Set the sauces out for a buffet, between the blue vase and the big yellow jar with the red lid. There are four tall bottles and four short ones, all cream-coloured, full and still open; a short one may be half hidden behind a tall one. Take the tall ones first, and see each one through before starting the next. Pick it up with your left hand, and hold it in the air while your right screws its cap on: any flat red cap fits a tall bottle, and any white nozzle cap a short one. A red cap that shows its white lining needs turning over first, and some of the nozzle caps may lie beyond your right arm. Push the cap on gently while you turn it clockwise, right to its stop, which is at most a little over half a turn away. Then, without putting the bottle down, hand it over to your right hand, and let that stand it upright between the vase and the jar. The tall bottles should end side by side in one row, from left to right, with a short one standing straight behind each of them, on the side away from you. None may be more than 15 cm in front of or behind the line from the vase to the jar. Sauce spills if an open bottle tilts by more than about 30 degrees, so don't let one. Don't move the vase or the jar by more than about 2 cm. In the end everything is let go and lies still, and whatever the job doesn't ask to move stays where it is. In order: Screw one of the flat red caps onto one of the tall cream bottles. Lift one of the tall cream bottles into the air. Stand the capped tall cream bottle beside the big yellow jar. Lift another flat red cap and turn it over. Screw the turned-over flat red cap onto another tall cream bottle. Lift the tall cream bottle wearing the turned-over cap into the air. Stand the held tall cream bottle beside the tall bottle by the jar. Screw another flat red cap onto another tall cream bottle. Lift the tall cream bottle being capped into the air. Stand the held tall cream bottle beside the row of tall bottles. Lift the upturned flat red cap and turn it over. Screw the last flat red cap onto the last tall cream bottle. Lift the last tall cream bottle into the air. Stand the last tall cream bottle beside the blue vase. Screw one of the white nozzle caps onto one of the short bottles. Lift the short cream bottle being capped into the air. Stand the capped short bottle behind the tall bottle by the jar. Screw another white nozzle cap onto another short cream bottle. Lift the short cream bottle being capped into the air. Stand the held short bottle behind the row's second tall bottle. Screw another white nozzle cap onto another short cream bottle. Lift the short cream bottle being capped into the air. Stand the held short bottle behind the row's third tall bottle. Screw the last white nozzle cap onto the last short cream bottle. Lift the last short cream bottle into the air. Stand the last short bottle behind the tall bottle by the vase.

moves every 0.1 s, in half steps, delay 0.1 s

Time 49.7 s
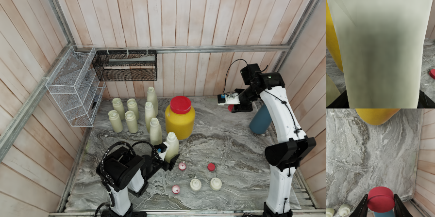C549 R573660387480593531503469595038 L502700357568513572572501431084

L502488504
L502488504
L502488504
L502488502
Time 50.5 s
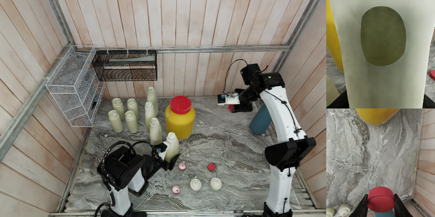C549 R573660387480593531503469595038 L502701357568513572573500431084

L500486500
L500486500
L500486500
L500486500
L500486500
L500486500
L500486500
L500486500
L500486500
L500486500
L500486500
L500486500
L500486500
L500486500506500498460
L500486500506500498460
L500488500506500498460
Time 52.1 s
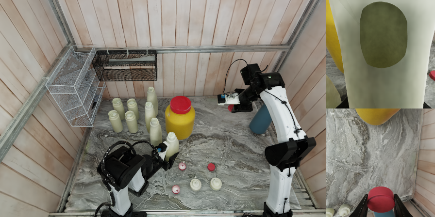C549 R573660387480593531503469595038 L502700357568513572573500431057

L500486500504500498460
L500486500504500498460
L500488500504500498460
L500488500506500498460
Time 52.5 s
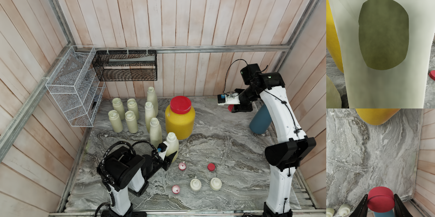C549 R573660387480593531503469595038 L502700357568514572573500431044

L502488502506500498460
L502450504516500489490
L504416504525500483490
L506376506531500478490
L506336508539500472490
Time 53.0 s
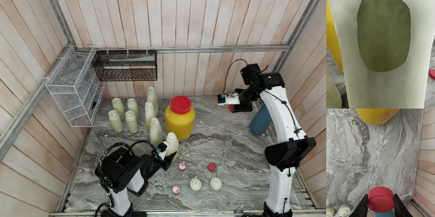C549 R573660387480593531503469595038 L501700357568515572573500431044

L508314510547500468490
L513296513554500461490
L515316515552500463490
L515348517545500468490
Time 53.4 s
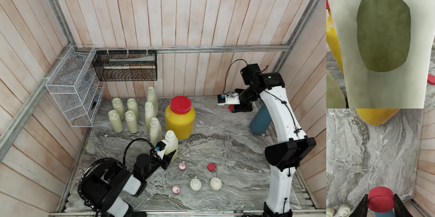C549 R573660387480593531503469595038 L501692355568511572573500431044

L513368519539500472490
L513372519539500472490
L513370519539500472490
L513368519541500472490
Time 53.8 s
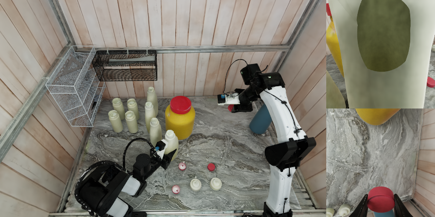C549 R573660387480593531503469595038 L501691355569510572572500431044

L513368519541500472490
L511370517541500474490
L507380512539500474490
L502402504535500478490
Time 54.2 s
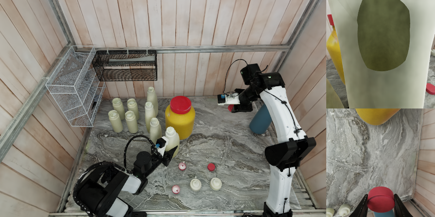C549 R573660387480593531503469595038 L503684358569503573573501431044

L498426498527500483490
L496440494525500485490
L496442494523500485490
R494494490502490496490 L515454485524516497490
R483488481504480492490 L535466476522530507490
R458472458509460486490 L566486459519558521490
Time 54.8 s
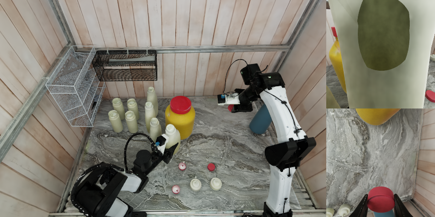C549 R572660387480593530500469595038 L504683358571503570570502429044

R437454437515444481490 L589502444516580533490
R424434418523432479490 L599504429516596535490
R421420404529426477490 L596508421514604535490
R427418397533424476490 L584514422508602532490
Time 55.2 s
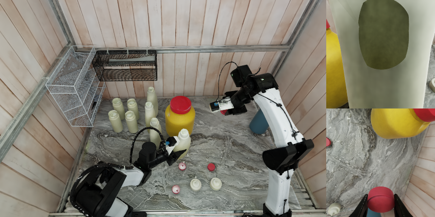C549 R560656380477593530473465590038 L515686352588517544543509410044

R429428399535424474490 L575528426501598530490
R435448395531422472490 L561536443497582526490
R439460395529420473490 L554542449495572522490
R451482392521424473490 L538532454495556514490
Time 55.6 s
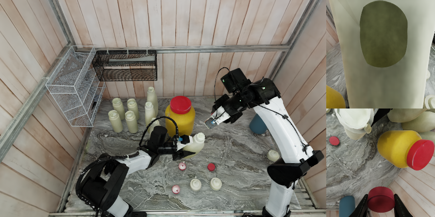C549 R543645360471590533433456560038 L528687349594532509503517402044

R461496394515430471490 L526518461496544506490
R484516411507448474490 L514506459496534498490
R501528430501462476490 L508498460494530492490
R520528457499480480490 L508496460492528490490
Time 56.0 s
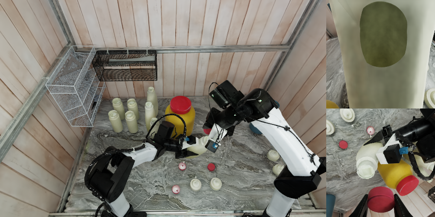C549 R535647344472593525413464534038 L530690350592538503495520402044

R523518475499490486490 L508496460490526490490
R519504487504494492490 L508494462490526490490
R518496491504496494490 L508494462488526491490
R516492493506498496490 L508492462487526489490
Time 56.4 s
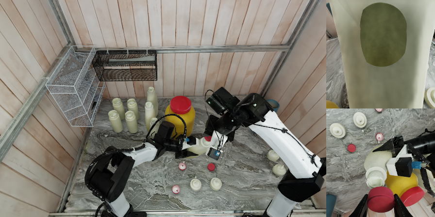C549 R536651342475594521410469531038 L530690349592539502493520402044

R516490493506498496490 L506490462489524488490
R516490493506498496490 L504486464491520488490
R516490493506498498490 L503486470492518490490
R514492493 L503488474494514492490
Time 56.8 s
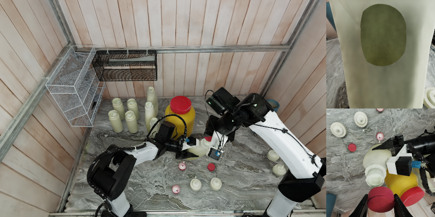C549 R537650342475594522410469531038 L531691348593537496489518402044

R510496496 L501490480494510494490
L499494486496508496490
R498506502 L500496492
R498506502 L500498494
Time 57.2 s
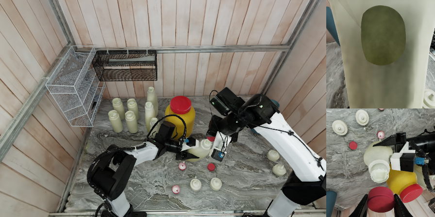C549 R538649341475594524410469529038 L531689345593534491484517403044

R498506502
R498504502
R498504502
R496502502
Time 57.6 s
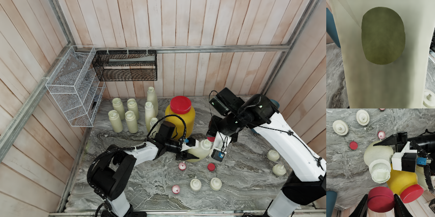C549 R539649341476594524410469529038 L531689344593534490484516403044

R496502502
R498502502
R498502502
hold
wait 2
